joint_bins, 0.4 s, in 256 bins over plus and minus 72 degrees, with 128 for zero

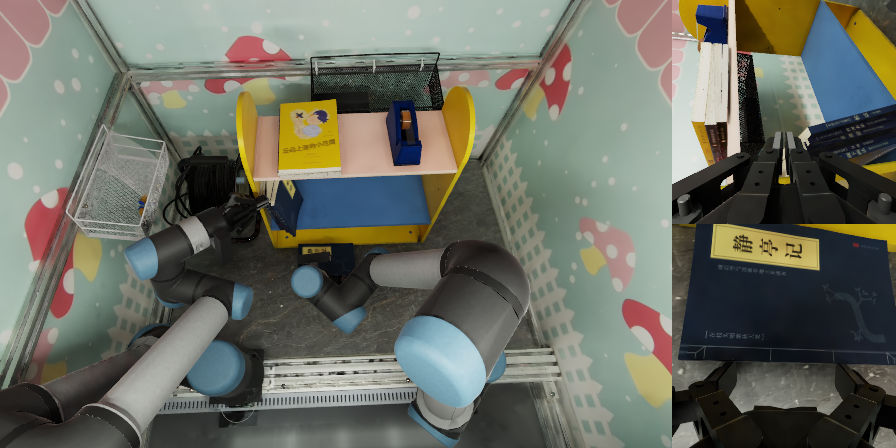R joints -133 -74 134 -157 -108 43, 258 56 27, 30 -13 -94, 3 -99 15, 85. L joints -198 -115 152 -198 -120 96, 352 200 359, 62 -73 -27, -22 17 -96, 4. Camera -103 46 1075, 48 -3 -88, -4 -100 1

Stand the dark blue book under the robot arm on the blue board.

136 136 131 109 110 137 255 128 128 128 128 128 128 11
